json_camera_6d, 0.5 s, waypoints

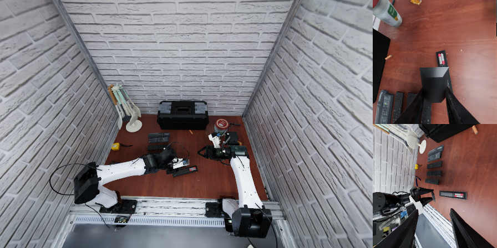R 94 167 754, -73 15 66, 67 32 67, 60. L -45 254 832, 54 26 80, 12 92 -37, 39. Camera 932, -1 -64 -77
{"right": {"position": [0.094, 0.167, 0.754], "rotation": [0.109, -0.936, 0.336, 0.670, 0.319, 0.670], "gripper": 0.060}, "left": {"position": [-0.045, 0.254, 0.832], "rotation": [0.835, -0.296, -0.463, 0.119, 0.920, -0.372], "gripper": 0.039}}

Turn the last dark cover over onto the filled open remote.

{"right": {"position": [0.149, 0.171, 0.776], "rotation": [-0.110, -0.994, 0.008, 0.854, -0.090, 0.512], "gripper": 0.060}, "left": {"position": [-0.025, 0.283, 0.867], "rotation": [0.963, -0.268, -0.040, 0.199, 0.800, -0.566], "gripper": 0.029}}
